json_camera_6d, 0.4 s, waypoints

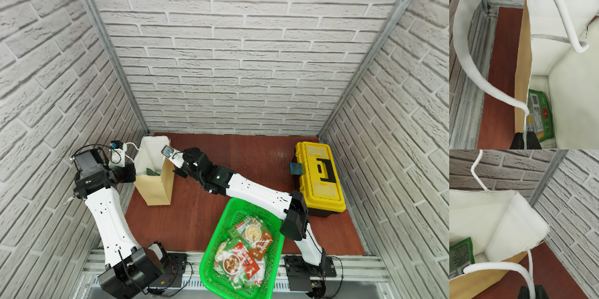R -193 22 715, -69 -37 62, 56 -82 14, 3. L -366 73 712, 0 -14 99, 100 -5 0, 2. Camera 890, 2 -63 -78
{"right": {"position": [-0.193, 0.022, 0.715], "rotation": [-0.461, -0.440, -0.771, 0.556, -0.820, 0.135], "gripper": 0.003}, "left": {"position": [-0.366, 0.073, 0.712], "rotation": [-0.049, -0.989, -0.138, 0.999, -0.049, -0.005], "gripper": 0.002}}

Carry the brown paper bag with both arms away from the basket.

{"right": {"position": [-0.197, 0.019, 0.719], "rotation": [-0.444, -0.425, -0.789, 0.551, -0.824, 0.134], "gripper": 0.000}, "left": {"position": [-0.367, 0.077, 0.720], "rotation": [-0.087, -0.986, -0.143, 0.996, -0.083, -0.034], "gripper": 0.000}}
